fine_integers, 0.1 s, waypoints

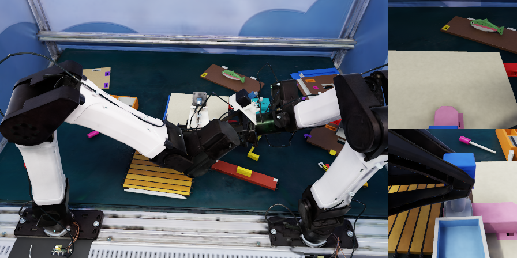R 240 -93 101, 4 95 -30, 100 -5 -3, 46. L 239 -30 135, 96 -4 -28, -4 -100 0, 16. Camera -296 -34 686, 67 3 -74, 4 -100 0
24023,-9320,10078,-14830,-13839,-10573,4616,23918,-2990,13530,24933,-518,18690,1599

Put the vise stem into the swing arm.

24174,-9227,10553,-14586,-13956,-10825,4682,23840,-3021,13260,25036,-709,18682,0
